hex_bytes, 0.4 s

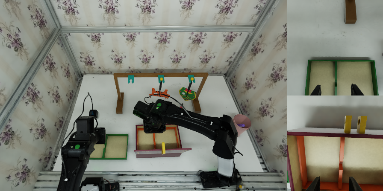R 45 751 356, -4 99 17, 100 3 5, 38. L -221 711 327, -1 78 63, 100 0 1, 38. Camera 891, 0 79 61, 100 0 0

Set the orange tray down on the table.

78C7DA81A7FE7338119A48008008008008008009B1
